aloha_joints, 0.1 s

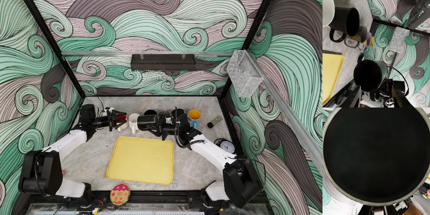R joints 31 80 51 4 -41 99, 284 -5 245, 25 92 -30, -48 -16 -87, 15. L joints -3 84 49 9 61 -81, 356 134 234, 38 -90 -21, 30 -9 95, 47. Camera -133 -67 898, 65 0 -76, 0 -100 0
[-0.051, 1.465, 0.853, 0.163, 1.072, -1.418, 0.50, 0.543, 1.391, 0.892, 0.074, -0.722, 1.721, 0.16]

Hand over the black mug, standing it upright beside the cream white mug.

[-0.059, 1.431, 0.756, 0.417, 1.151, -1.605, 0.51, 0.527, 1.402, 0.888, 0.399, -0.846, 1.769, 0.00]
